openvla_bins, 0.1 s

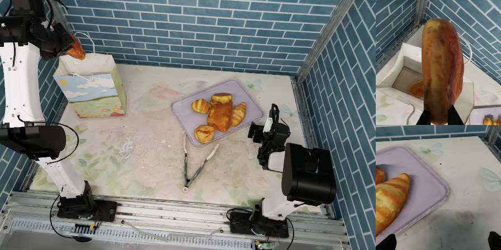R 320 4 966, 12 -51 85, 99 13 -6, 93. L -395 -253 742, -10 -19 98, 84 -55 -2, 19. Camera 884, 2 -53 -85

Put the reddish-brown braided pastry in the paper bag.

128 128 128 128 128 128 255 130 129 133 133 128 130 43
